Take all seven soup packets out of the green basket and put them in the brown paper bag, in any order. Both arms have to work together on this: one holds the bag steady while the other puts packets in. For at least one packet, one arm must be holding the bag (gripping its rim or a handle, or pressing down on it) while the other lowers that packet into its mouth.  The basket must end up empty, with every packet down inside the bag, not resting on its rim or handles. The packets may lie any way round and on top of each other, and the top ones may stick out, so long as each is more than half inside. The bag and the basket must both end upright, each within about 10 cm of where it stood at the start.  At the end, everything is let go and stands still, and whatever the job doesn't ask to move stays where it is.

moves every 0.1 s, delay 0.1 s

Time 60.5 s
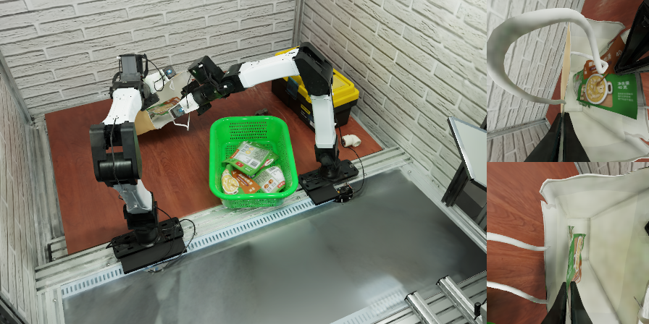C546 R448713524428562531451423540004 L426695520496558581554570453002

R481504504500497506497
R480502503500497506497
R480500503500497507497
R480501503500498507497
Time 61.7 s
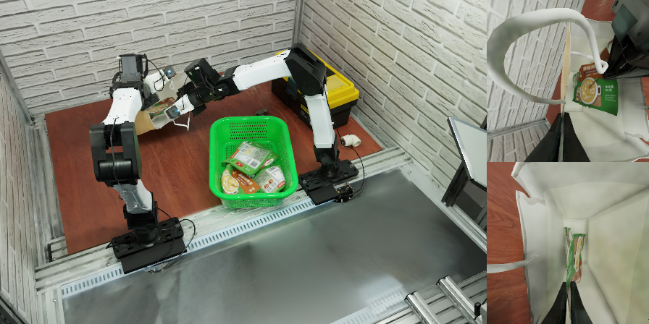C546 R443716527425559531454420539004 L426695520496558581554570453002

R496499498
R498497499
R499497500
R500498500
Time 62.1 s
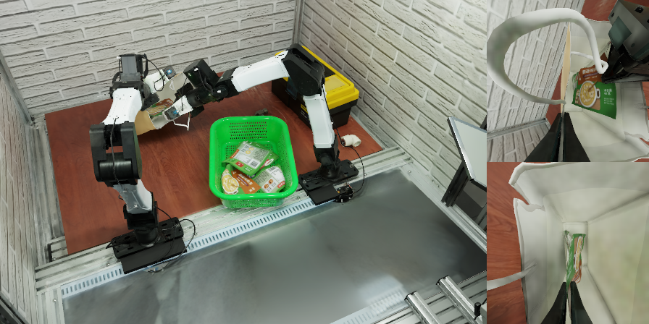C546 R442717526424558529454420539004 L426695520496558581554570453002

hold
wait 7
R502498500500500500525
R503497499500500500525
R515487493500500500520
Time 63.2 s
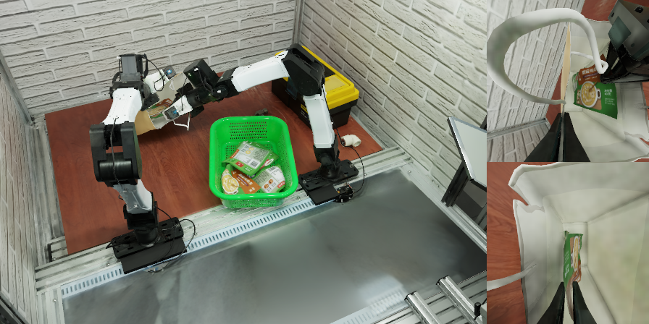C546 R442716526424558529455420539018 L426695520496558581554570453002

R527477486
R539474480500502500511
R544477475499504499510
R538490476499504498506
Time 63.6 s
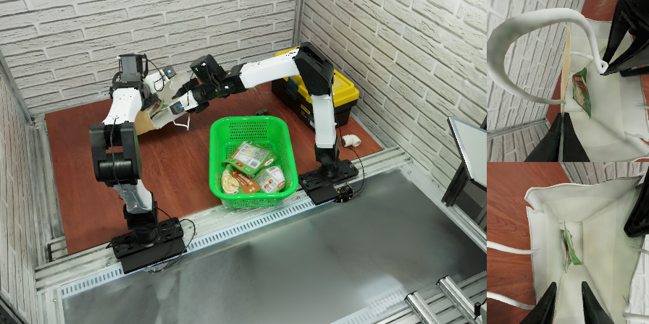C546 R448708523422555530458418540036 L426695520496558581554570453002

R538508475496508496500
R540521475494513496500
R542525474494515497500
R543521475494517499500
